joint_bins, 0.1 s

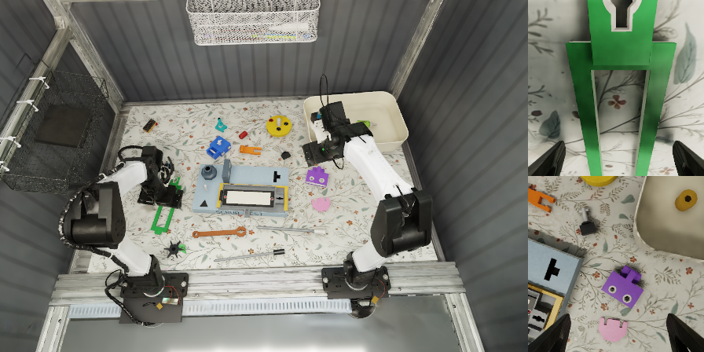R joints 13 87 74 -51 -1 -3, 353 -218 165, 41 12 -90, 29 -96 0, 86. L joints 0 95 53 -48 0 10, 268 304 18, 0 0 -100, -18 -98 0, 89. Camera -182 -48 959, 50 1 -86, -3 -100 -3

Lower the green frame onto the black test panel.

128 128 128 128 128 128 238 128 129 128 129 128 128 247
